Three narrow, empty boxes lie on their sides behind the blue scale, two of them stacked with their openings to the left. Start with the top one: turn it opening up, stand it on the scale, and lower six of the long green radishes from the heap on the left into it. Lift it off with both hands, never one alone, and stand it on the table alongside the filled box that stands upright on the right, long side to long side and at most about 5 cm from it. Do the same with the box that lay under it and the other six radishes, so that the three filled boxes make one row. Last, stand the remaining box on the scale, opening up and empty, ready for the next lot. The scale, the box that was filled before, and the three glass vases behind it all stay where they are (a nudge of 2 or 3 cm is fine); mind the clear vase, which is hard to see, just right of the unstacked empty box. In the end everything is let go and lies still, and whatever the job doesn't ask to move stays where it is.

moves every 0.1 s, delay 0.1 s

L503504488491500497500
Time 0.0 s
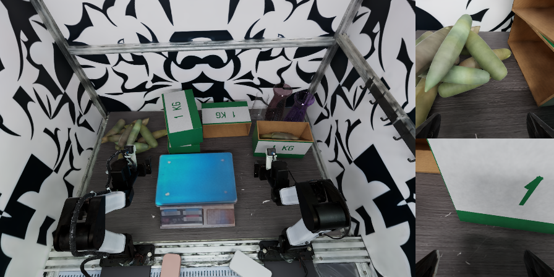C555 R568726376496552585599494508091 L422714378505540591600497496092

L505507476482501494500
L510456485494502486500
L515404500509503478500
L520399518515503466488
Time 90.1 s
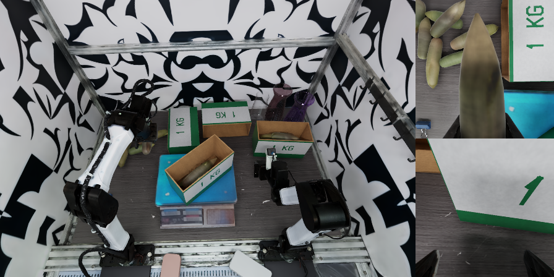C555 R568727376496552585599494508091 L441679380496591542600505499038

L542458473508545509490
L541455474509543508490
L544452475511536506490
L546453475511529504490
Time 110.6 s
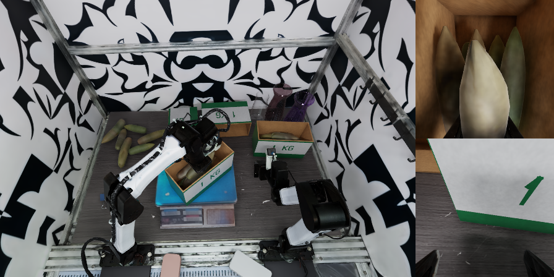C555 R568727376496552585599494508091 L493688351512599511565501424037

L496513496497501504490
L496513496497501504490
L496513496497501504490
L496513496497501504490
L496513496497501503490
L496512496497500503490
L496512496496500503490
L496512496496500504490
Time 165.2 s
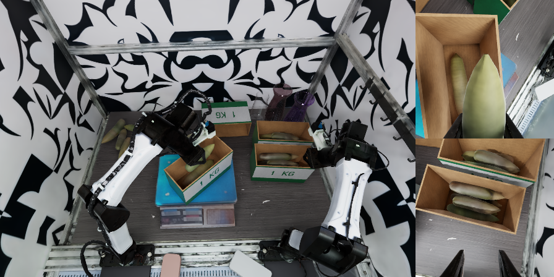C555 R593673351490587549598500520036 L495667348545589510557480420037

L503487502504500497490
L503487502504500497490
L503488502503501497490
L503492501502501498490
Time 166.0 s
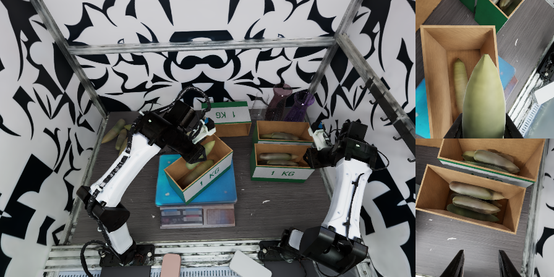C555 R593673351490587549598500520036 L495663349547587514557481420037

hold
hold
hold
hold
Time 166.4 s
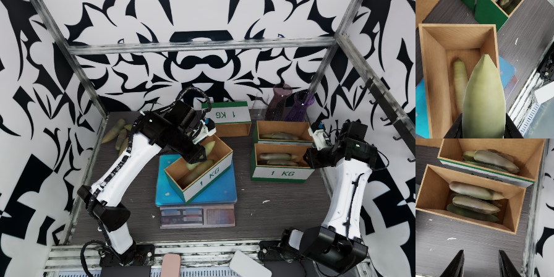C555 R593673351490587549598500520036 L495664349547587513557481420037

L500513500498500503490
L499526500495499507490
L503547501491500511490
L506564503489500515490
L505567504490499514490
L503560506493499510490
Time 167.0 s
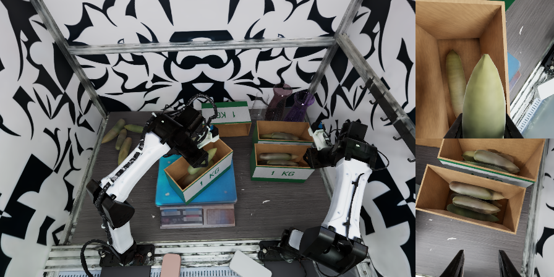C555 R593673351490587549598500520036 L497676348538592504558479421037

L500548506497498506490
L499540506499498504490
L498540505499498504490
L497542503498498505490
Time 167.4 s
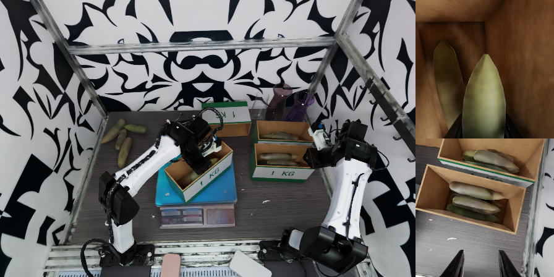C555 R593673351490587549598500520036 L497691348531595497559478422037

L495539501498498505490
L494535499497498505490
L492531501498498506490
L490531502498498508490
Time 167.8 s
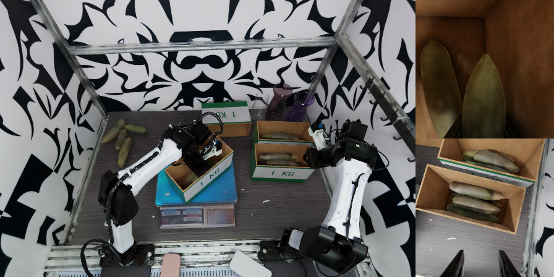C555 R593673351490587549598500520036 L498696347534594495559475423037

L488531503499498510490
L488531503499498510490
L488531504499498510490
L488531504499498510490
L487531504499498510490
L487531504499498510490
L488531504499498510514
L487531504499498510511
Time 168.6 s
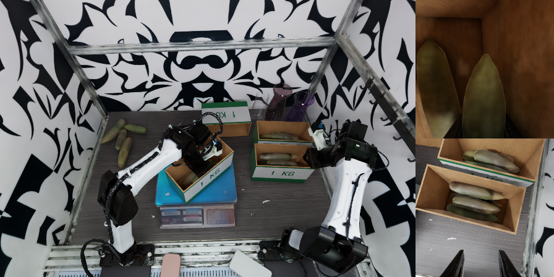C555 R593673351490587549598500520036 L499696347535594494558473423037

L487530504499498510510
L489526500498499509500
L492515498498499506500
L492515498498499505500
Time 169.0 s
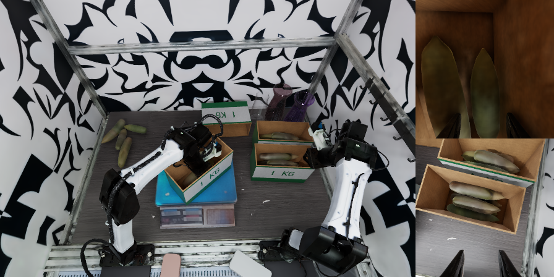C555 R593673351490587549598500520036 L498700348531595495560477423048

L492514498498499505500
L492515498498499505500
L483504489496500507500
L475493480493500509500
L472473477495500507500
L470453476498500504500
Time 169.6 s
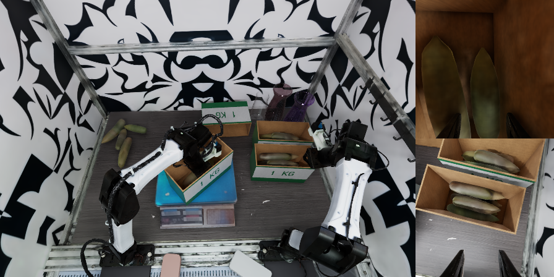C555 R593673351490587549598500520036 L497700348530595495560477424048

L475428479504500496500
L484407486512501486500
L484396494519499480500
L479397499522498479500
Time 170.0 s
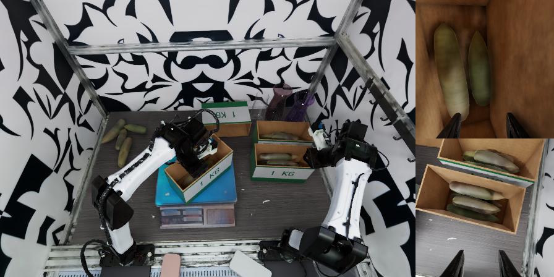C555 R593673351490587549598500520036 L492684344532595500560480423048

L458430512517491487509
L440460524512484494509
L426489533506480501511
L422504536503479504506
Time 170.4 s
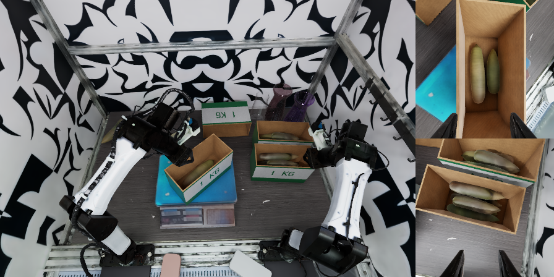C555 R593673351490587549598500520036 L482664350542588520565486425056

L424511536502480506507
L426512536502481506500
L428516537502482507500
L430523539500483507500
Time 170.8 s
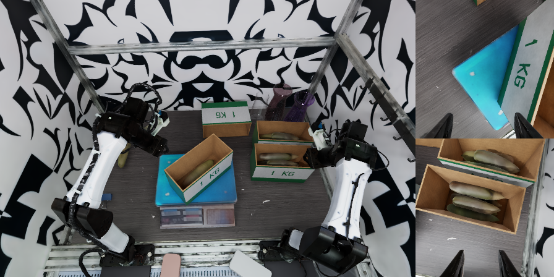C555 R593673351490587549598500520036 L456670362529592527583489446065

L431532539497484508500
L432536539495484508500
L432536537495484508500
L432533535495484509500
